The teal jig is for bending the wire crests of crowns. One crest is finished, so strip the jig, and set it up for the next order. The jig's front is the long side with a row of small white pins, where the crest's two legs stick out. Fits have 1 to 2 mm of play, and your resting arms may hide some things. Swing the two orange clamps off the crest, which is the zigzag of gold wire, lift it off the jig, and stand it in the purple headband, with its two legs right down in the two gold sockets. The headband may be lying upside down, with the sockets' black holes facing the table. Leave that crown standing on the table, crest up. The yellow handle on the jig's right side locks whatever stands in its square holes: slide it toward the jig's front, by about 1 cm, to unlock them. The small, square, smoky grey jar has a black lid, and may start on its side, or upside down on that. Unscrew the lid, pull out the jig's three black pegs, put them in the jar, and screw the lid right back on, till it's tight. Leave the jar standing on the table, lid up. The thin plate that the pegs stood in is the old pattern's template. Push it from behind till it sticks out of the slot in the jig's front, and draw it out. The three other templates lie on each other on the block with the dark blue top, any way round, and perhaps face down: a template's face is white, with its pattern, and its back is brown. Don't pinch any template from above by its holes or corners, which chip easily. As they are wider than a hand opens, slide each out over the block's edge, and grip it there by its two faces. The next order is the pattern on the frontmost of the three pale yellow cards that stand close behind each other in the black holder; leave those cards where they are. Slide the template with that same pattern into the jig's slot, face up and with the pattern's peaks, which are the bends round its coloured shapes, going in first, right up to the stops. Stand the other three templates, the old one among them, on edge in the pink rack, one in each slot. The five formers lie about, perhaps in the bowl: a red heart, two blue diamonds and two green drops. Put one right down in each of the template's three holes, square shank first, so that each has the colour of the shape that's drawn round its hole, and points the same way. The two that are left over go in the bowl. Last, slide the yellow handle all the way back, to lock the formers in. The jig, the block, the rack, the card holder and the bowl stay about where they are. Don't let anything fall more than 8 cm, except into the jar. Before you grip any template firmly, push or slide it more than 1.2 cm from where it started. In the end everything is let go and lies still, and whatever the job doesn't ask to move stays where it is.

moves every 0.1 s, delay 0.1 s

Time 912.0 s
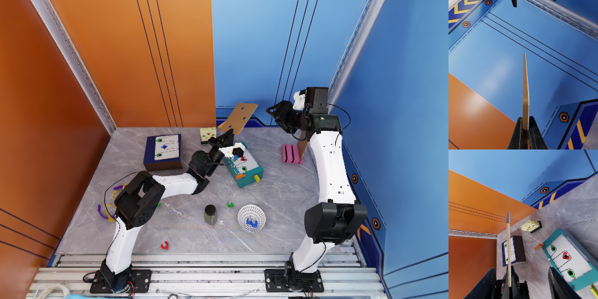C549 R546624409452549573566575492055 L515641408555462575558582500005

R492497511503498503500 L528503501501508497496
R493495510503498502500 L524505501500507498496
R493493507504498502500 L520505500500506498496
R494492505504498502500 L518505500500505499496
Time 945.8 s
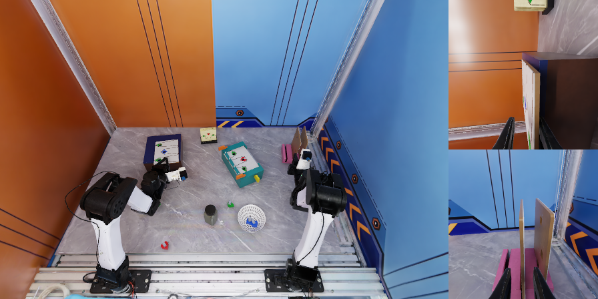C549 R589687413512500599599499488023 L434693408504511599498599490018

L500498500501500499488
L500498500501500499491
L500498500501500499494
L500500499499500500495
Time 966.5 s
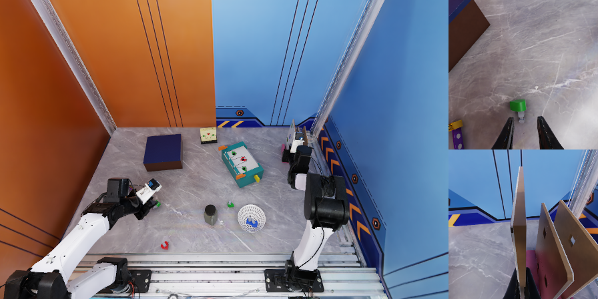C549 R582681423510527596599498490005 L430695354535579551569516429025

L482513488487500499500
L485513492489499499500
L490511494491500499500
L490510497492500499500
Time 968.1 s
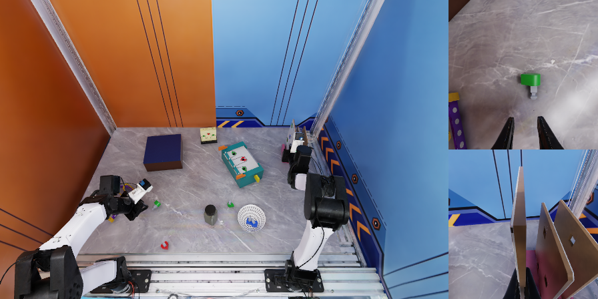C549 R582681423510527596599498490005 L420701353529586541575506434025

L506512493495503498500
L506509494496503498500
L505505496498503498500
L504501497
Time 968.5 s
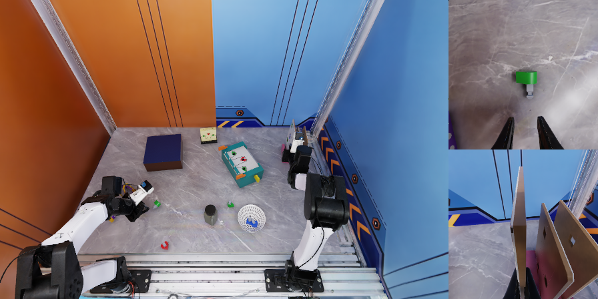C549 R582681423510527596599498490005 L421704352531587538574503433025

L503500499
L501500500
hold
hold
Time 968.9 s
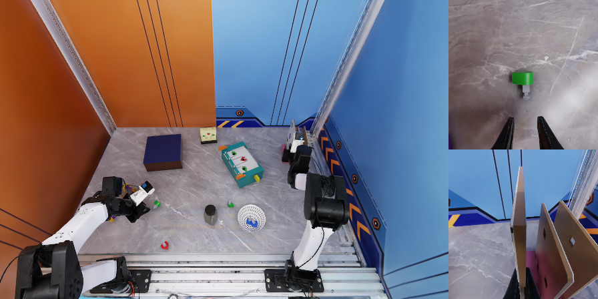C549 R582681423510527596599498490005 L422704352532587537573502432025

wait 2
R501503501
R501506502
R501506502
R500505501
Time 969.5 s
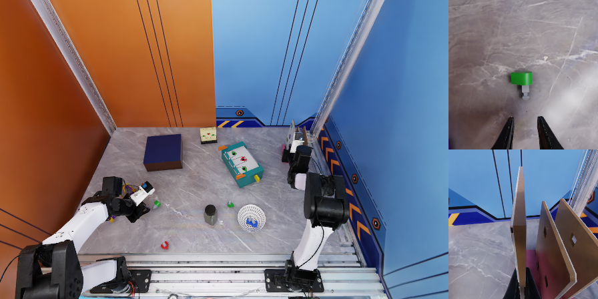C549 R582683423510529595599498490005 L422704352532587537573502431025

R501503501
R501503501
R501503501
hold
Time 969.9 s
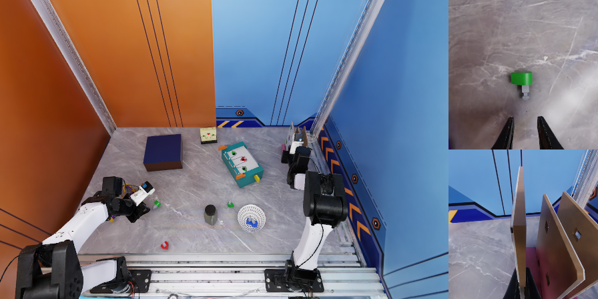C549 R582685424510529595599498490005 L422704352532587537573502431025

hold
R500497499
R500498499
hold
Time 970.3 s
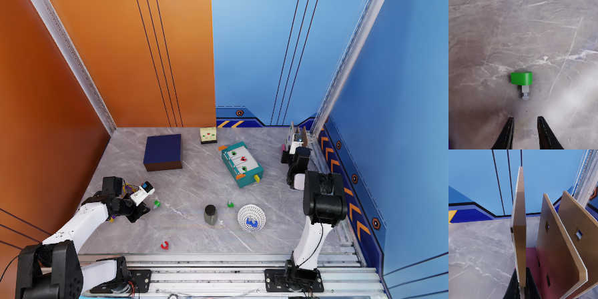C549 R582685424510527596599498490005 L422704352532587537573502431025

R500501498
R500502498
R500504497
R500504497
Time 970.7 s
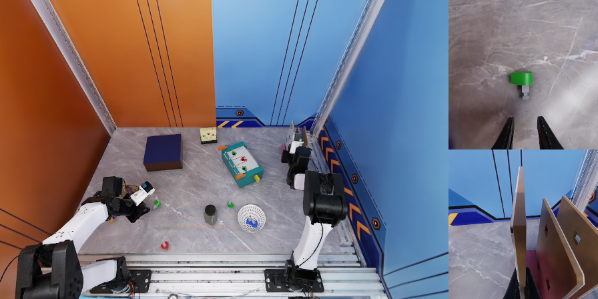C549 R582684424510526596599498490005 L422704352532587537573502431025

R500504497
R500502499
hold
hold
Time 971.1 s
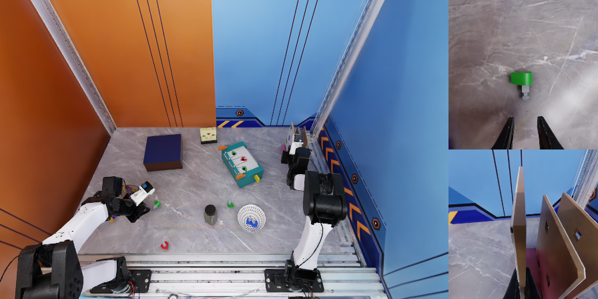C549 R582685424510527596599498490005 L422704352532587537573502431025

hold
R500502500 L502504509503498501500
R500502500501500500496 L503509517505497501500
R500504501 L506516516504497502500
R500506501 L506522509501498502500
R500509501 L505520505
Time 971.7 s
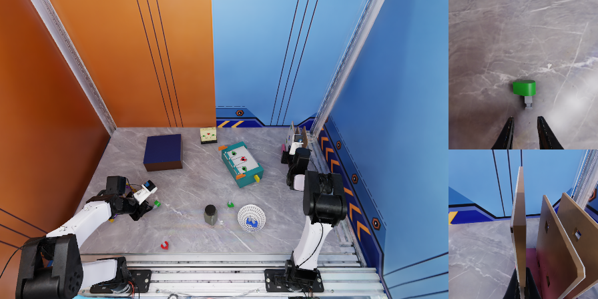C549 R582685424510526596599498490005 L424708355532587538572503431025

R500510501502500500496 L502516505
R500513501 L501512505501497501500
R500514500501500500496 L500510504
R500512500 L500509502
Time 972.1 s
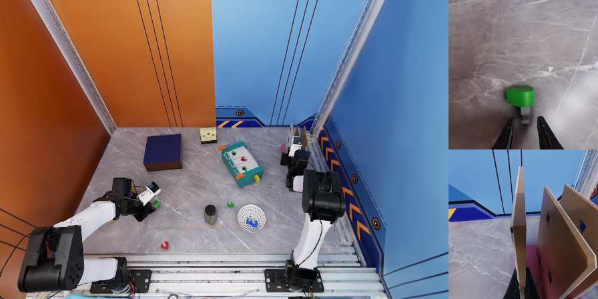C549 R582690423510526596599498490005 L426711356532587538573503431025

R500509500500500500496 L499509500
R500504501 L499508499
R500506501 L499506499
R500508501 L499505499
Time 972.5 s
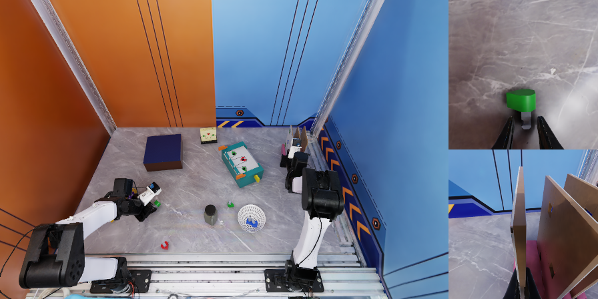C549 R582692423510526596599498490005 L426712356532587538573503432025

R500511500 L498505499
R500510500499500500496 L498505498
R500506500 L498504498
R500502500 L499502499
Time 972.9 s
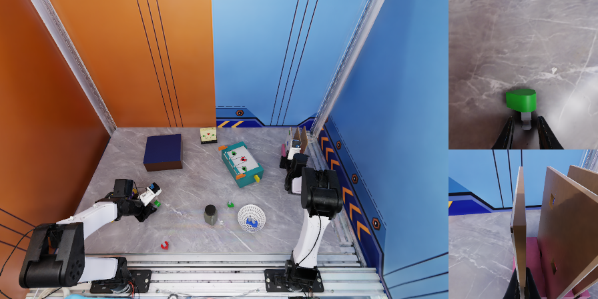C549 R582694423510527596599498490005 L426714356531587538574503432025

R500502501
R500502501
R500502501
hold
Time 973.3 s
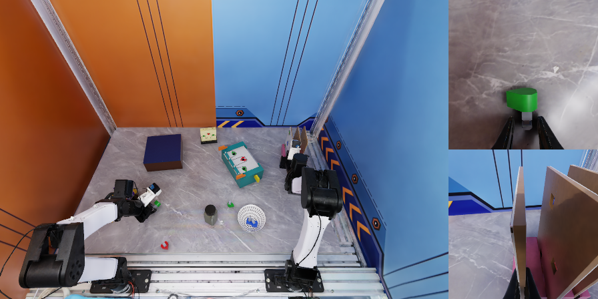C549 R582694423510527596599498490005 L425714356530587539574504433025

hold
hold
R500502500
hold
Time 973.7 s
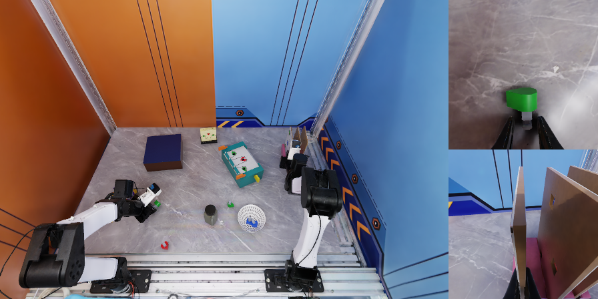C549 R582694423510526596599498490005 L425714356530587539574504433025

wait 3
R500502500499500500520 L500500500499501500492
R500502500499500500520 L500500500499501500492
R500502500499500500515 L500500500499501500486
L500500500499501500488
L500500501500501500491
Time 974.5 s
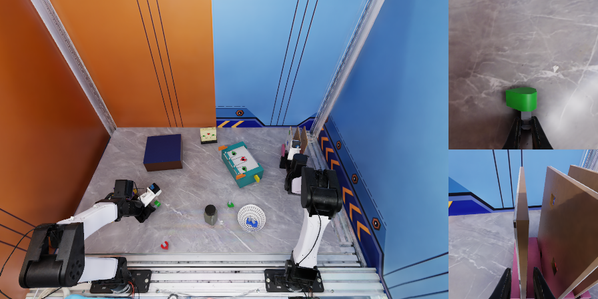C549 R582694423510527596599498490023 L425714356530587539574504433009

L500499501500501500493
L500499501500501500495
L500500501500500500495
R500500500 L501499501
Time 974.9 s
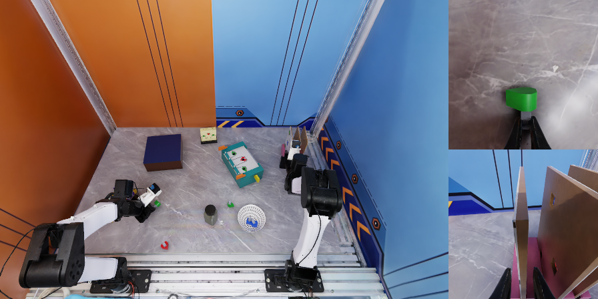C549 R582694423510527596599498490023 L425714356530587538574504432009

R500499500500500500500
R499497493
R498496488
R498495484
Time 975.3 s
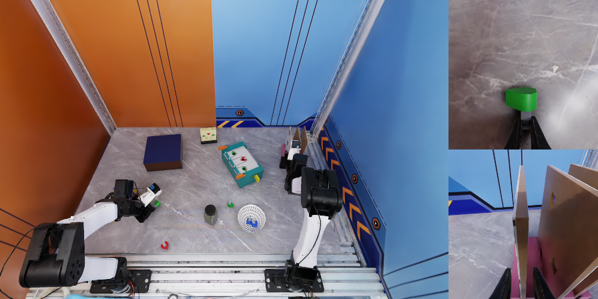C549 R582695423510528595599498490023 L425714356530587538574504432009

R498491484
R498482487504500500500
R499478489505500500500
R499480488504500500500
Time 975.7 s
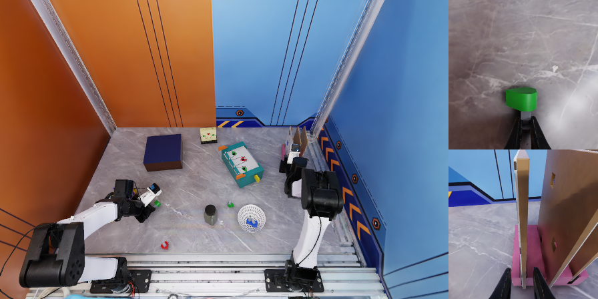C549 R581697418510531595599498490023 L426714356531587538573504432009

R499481488504500500500
R500482488504500500500
R500483490504500500500
R500484493504500500500
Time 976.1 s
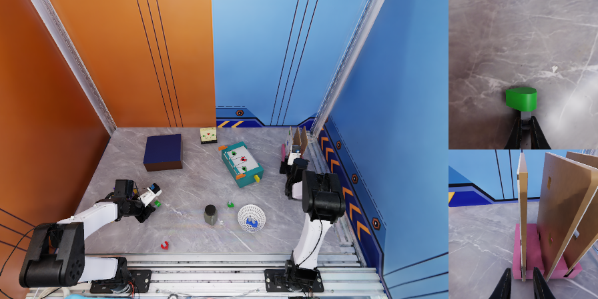C549 R581696416510531595599498490023 L426714356531587538574504432009

R500485495504500500500
R500485496504500500500
R500485496504500500500
R500485496504500500500
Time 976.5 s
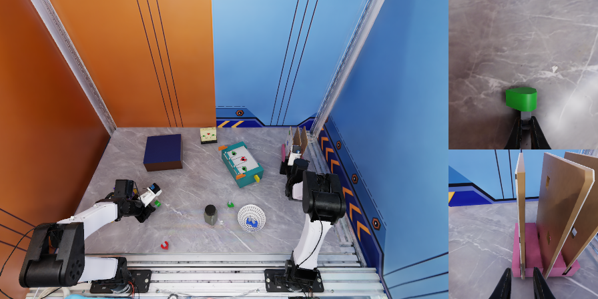C549 R581696415511531595599498490023 L426714356531587538574504433009

R500486498504500500500
R500490499503500500500
R500496500
R499500499
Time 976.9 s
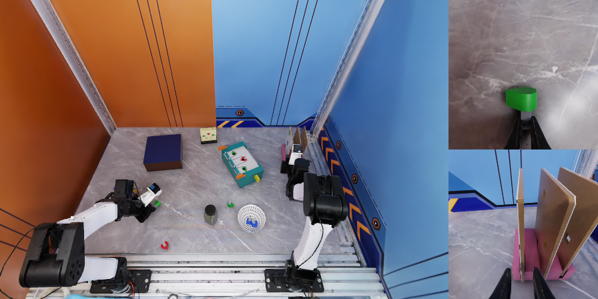C549 R581692415511527596599498489023 L426714356531587538574504433009

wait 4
R492504498495498501500 L501491498499500499492
R484509495491496502500 L503481495497500497492
R480509493489495502500 L508471505502500495492
R478510493488495502500 L513466514507501493492
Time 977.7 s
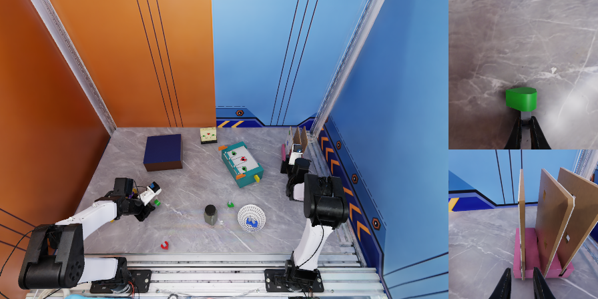C549 R579691414509531595600498492023 L426708358531586540574505433009

R478511493488495502500 L517468518510501491492
R479511493487495503500 L526474520511504488492
R478510493487495503500 L533476524512506486492
R478508494487495503500 L537476527513507486492
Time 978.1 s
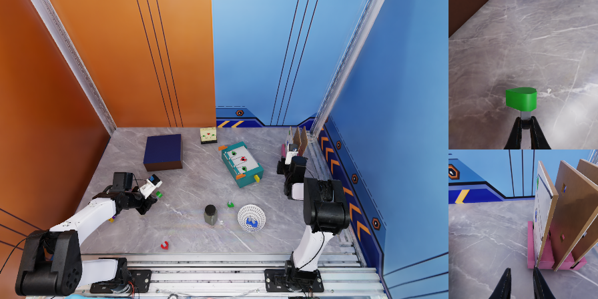C549 R574692411504539592600499496023 L431702362538581545573505432009

R475506493486494503500 L539477530514507485492
R472504493485494503500 L540477530515507484492
R471504491484494503500 L539477530515507484492
R466501489483492503500 L540475531515508484492
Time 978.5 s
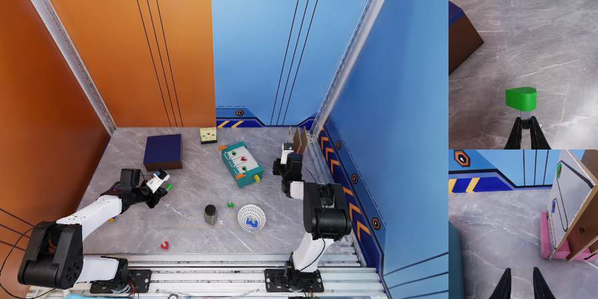C549 R566691410498548588600501502023 L443698370550570550568503427009

R462499487482491503500 L541473531516508483492
R461497487482491503500 L540472530516508484492
R459495487482490503525 L539471528516508484492
R458494486482490503525 L537471528516508484492
